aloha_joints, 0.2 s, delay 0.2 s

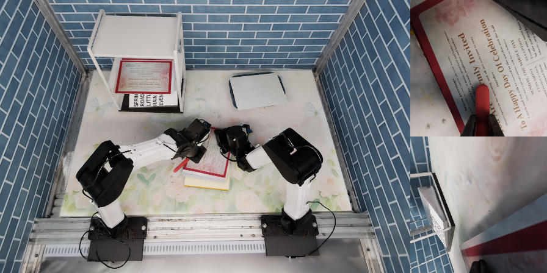R joints 35 113 38 45 3 93, 381 -60 34, 75 44 -50, -44 -24 -87, 0. L joints -46 103 63 -29 -4 -9, 284 29 56, 31 -22 -92, -60 -80 -1, 12. Camera -123 17 963, 46 -3 -89, -2 -100 2
[-0.807, 1.791, 1.106, -0.502, -0.078, -0.152, 0.13, 0.604, 1.967, 0.663, 0.779, 0.050, 1.615, 0.00]

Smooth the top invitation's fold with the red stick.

[-0.944, 1.584, 0.872, -0.566, -0.097, -0.298, 0.00, 0.604, 1.978, 0.660, 0.742, 0.048, 1.618, 0.00]
